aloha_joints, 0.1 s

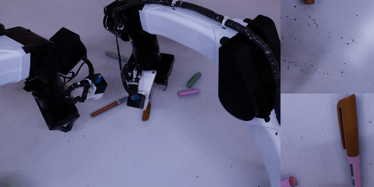R joints 44 133 117 -84 7 -117, 306 -29 76, -4 -19 -98, 31 93 -20, 41. L joints -31 84 55 -62 0 28, 201 186 80, 0 1 -100, -85 -52 0, 39. Camera -109 1 695, 53 1 -85, 2 -100 0
[-0.543, 1.462, 0.959, -1.078, 0.004, 0.481, 0.42, 0.770, 2.325, 2.050, -1.466, 0.116, -2.038, 0.44]

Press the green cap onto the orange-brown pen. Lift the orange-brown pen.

[-0.575, 1.530, 1.022, -1.070, 0.005, 0.449, 0.43, 0.673, 2.239, 1.973, -1.425, 0.091, -2.007, 0.37]
